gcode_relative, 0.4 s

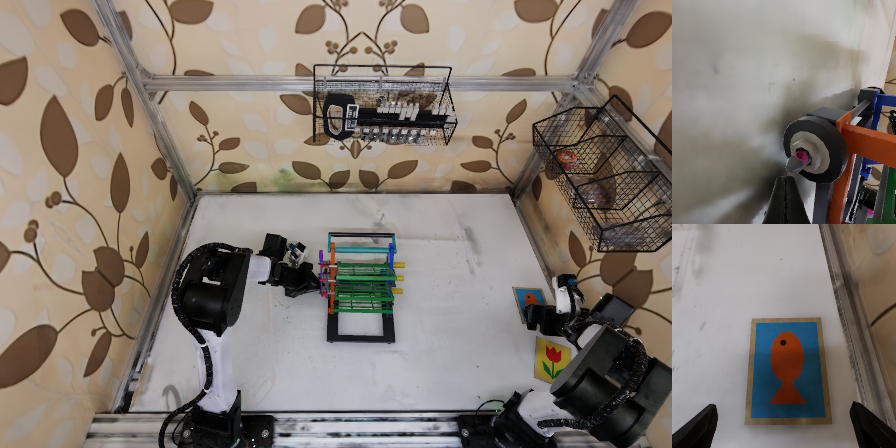R 265 -474 56, 69 -5 -72, -8 -100 -2, 93. L 368 111 14, 12 -76 -63, -1 -64 77, 0. Camera -130 63 898, 63 0 -77, 0 -100 0

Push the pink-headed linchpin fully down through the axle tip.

T2 G91 G1 X-2.1 Y7.6 Z0.3 A-0.3 B-0.2 C4.4 S0.0
